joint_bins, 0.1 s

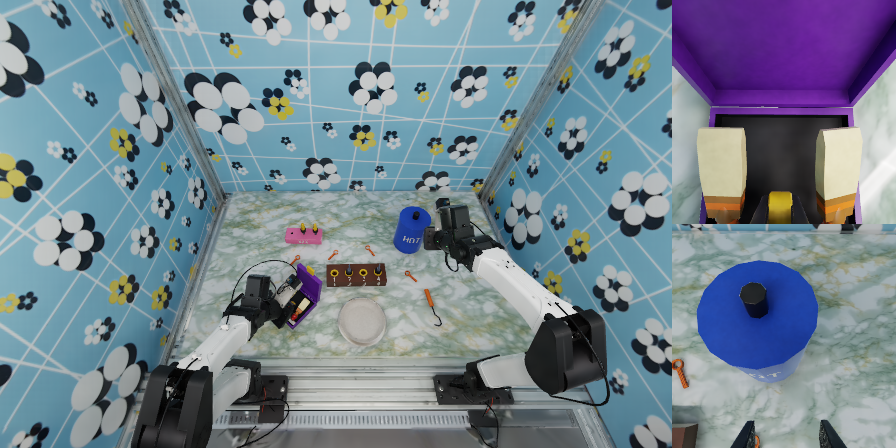R joints 14 82 63 -27 10 9, 397 -235 188, 71 1 -70, 1 -100 0, 37. L joints -7 61 19 -15 20 29, 230 214 38, 45 -41 -80, -68 -74 0, 12. Camera -116 65 884, 62 0 -78, 0 -100 -1

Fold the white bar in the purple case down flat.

128 128 128 128 128 128 102 127 134 127 132 127 128 25
